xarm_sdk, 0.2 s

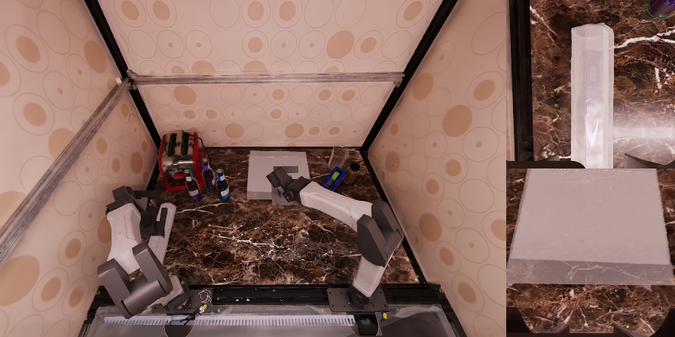R 347 -69 94, 60 -3 -80, -2 -100 3, 50. L 199 436 94, 28 2 -96, 1 -100 -2, 74. Camera -125 62 876, 64 -1 -77, -1 -100 0
right.set_servo_cartesian([347.0, -69.4, 93.7, 178.0, -37.0, 0.1])
right.set_gripper_position(579)
left.set_servo_cartesian([198.7, 435.8, 94.0, -179.0, -16.5, 0.0])
left.set_gripper_position(850)

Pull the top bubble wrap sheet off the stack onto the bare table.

right.set_servo_cartesian([359.1, -54.4, 89.0, 178.6, -38.4, -1.3])
right.set_gripper_position(576)
left.set_servo_cartesian([203.7, 437.9, 102.4, -177.9, -18.1, -0.3])
left.set_gripper_position(849)
